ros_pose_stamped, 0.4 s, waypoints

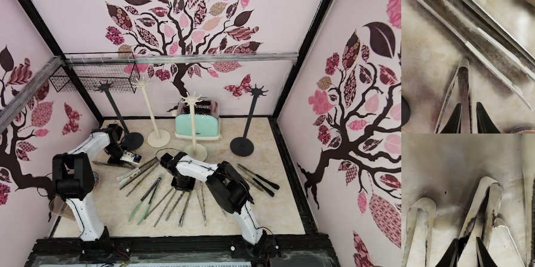R 246 -14 29, -3 -4 -100, -24 -97 4, 23. L 384 313 51, 0 0 -100, -98 18 0, 19. Camera -108 -95 883, 64 0 -77, -2 -100 -2
right_pose: {position: {x: 0.2463, y: -0.0143, z: 0.0286}, orientation: {x: 0.992, y: -0.121, z: -0.014, w: 0.021}}
right_gripper: {position: 0.0226}
left_pose: {position: {x: 0.3837, y: 0.3135, z: 0.0506}, orientation: {x: -0.642, y: 0.767, z: 0.000, w: 0.001}}
left_gripper: {position: 0.0189}

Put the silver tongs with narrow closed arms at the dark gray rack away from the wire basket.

right_pose: {position: {x: 0.2462, y: -0.0195, z: 0.0347}, orientation: {x: 0.996, y: -0.085, z: -0.003, w: 0.007}}
right_gripper: {position: 0.0231}
left_pose: {position: {x: 0.3837, y: 0.3135, z: 0.0504}, orientation: {x: -0.642, y: 0.767, z: 0.000, w: 0.001}}
left_gripper: {position: 0.0186}
